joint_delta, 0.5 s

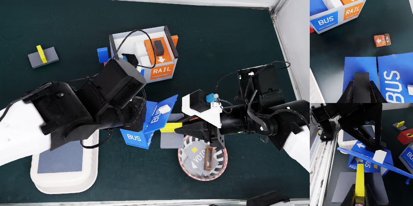R joints 14 64 43 -40 -55 -53, 197 -113 181, 7 86 -51, 99 -11 -5, 12. L joints -55 87 69 -36 -3 -39, 240 -16 177, 38 -45 -81, -33 -88 34, 22. Camera 1 2 714, 43 -10 -90, -5 -99 9

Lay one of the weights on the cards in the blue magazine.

R531524488576510558488 L500500500500500500478
